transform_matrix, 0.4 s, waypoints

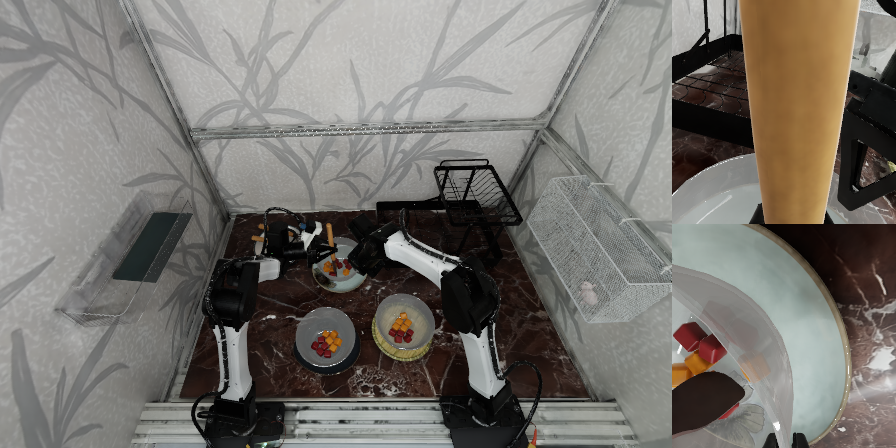R 391 -17 90, 23 26 -94, -60 -72 -34, 7. L 443 62 142, 14 -98 -11, -97 -15 17, 18. Camera -132 36 904, 67 1 -75, -3 -100 -4
right matrix: 0.764 -0.605 0.225 0.391 -0.645 -0.718 0.260 -0.017 0.004 -0.344 -0.939 0.090; gripper: 0.007
left matrix: 0.180 -0.974 0.138 0.443 -0.081 -0.155 -0.985 0.062 0.980 0.166 -0.106 0.142; gripper: 0.018

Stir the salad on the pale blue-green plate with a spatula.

right matrix: 0.764 -0.605 0.226 0.391 -0.646 -0.718 0.260 -0.017 0.005 -0.345 -0.939 0.090; gripper: 0.002
left matrix: 0.127 -0.977 0.169 0.443 -0.091 -0.181 -0.979 0.075 0.988 0.109 -0.112 0.146; gripper: 0.000
